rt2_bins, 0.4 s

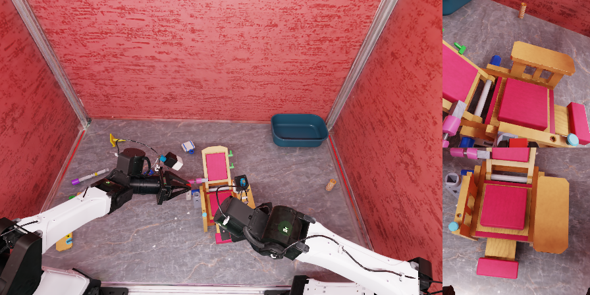R 174 -123 227, 61 13 -78, 26 -97 4, 88. L 285 41 181, 19 -90 -38, -93 -29 23, 11. Camera -117 -55 872, 63 -1 -78, 1 -100 2

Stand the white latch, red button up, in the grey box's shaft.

0 128 128 128 128 128 128 0 130 120 126 123 109 116 254
